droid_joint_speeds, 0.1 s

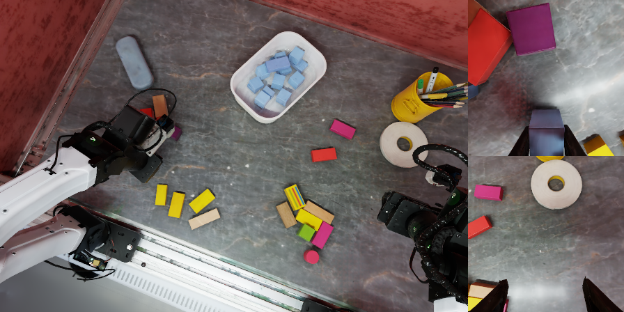R joints -1 68 48 -39 0 0, 294 -311 143, 51 -2 -86, -2 -100 1, 72. L joints -12 72 31 -36 2 5, 208 252 32, 20 -8 -98, -32 -95 1, 29. Camera 125 13 786, 21 7 -97, 35 -94 1

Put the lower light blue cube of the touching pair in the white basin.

[0.00, 0.00, 0.00, 0.00, 0.00, 0.00, 0.20, -0.22, 0.33, 0.59, -0.23, 0.04, -0.17, 0.80]
